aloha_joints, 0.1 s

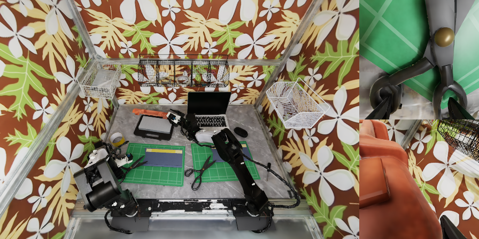R joints 35 145 98 49 -15 -35, 531 130 140, 64 77 2, 61 -53 59, 49. L joints 34 84 42 -49 0 83, 177 420 23, -1 -1 -100, -77 -64 2, 70. Camera -115 68 878, 63 -1 -78, 0 -100 1
[0.585, 1.463, 0.739, -0.850, 0.008, 1.448, 0.74, 0.613, 2.532, 1.717, 0.858, -0.268, -0.610, 0.52]

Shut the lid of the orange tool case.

[0.536, 1.446, 0.877, -1.009, 0.008, 1.396, 0.73, 0.632, 2.465, 1.605, 0.836, -0.301, -0.867, 0.51]
